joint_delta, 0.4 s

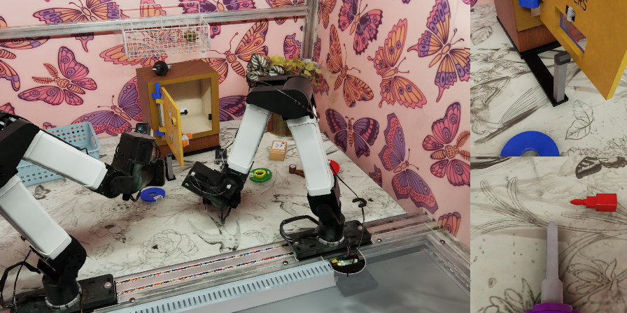R joints 58 109 36 11 58 58, 282 -113 19, 85 -23 -48, -27 -96 -1, 28. L joints -55 71 23 21 -32 -14, 263 77 141, 86 -32 -39, -35 -94 1, 42. Camera -685 148 715, 82 -26 -51, -30 -95 0

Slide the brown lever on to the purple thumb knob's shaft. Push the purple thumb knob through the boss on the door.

R501501501493508504514 L500500500500500500499
